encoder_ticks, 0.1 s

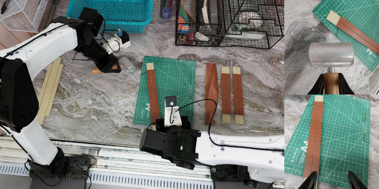R joints 78 87 40 -29 42 65, 165 -72 62, 68 3 -73, 9 -99 5, 51. L joints -17 110 82 -53 25 33, 349 124 87, -1 -44 -90, -78 -56 27, 22. Camera -1 -3 721, 36 4 -93, 2 -100 -4
2931,3033,2501,1721,2525,2788,51,1860,3302,2978,1442,2332,2425,22

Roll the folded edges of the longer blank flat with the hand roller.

2836,3072,2589,1712,2395,2676,52,1968,3379,3039,1532,2544,2749,0
